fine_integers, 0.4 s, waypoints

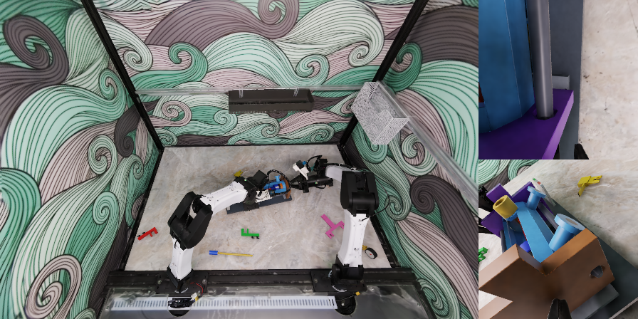R 409 -174 69, 5 93 -35, 86 -22 -46, 0. L 321 26 63, 30 -7 -95, -94 -19 -29, 36. Camera -114 61 905, 64 1 -77, -1 -100 -2
40879,-17384,6897,-17556,-9618,-7293,0,32095,2582,6323,-22822,18962,-4207,3596

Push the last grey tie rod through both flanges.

40882,-17388,6880,-17600,-9592,-7238,0,32144,2678,6579,-22798,18920,-4354,3610
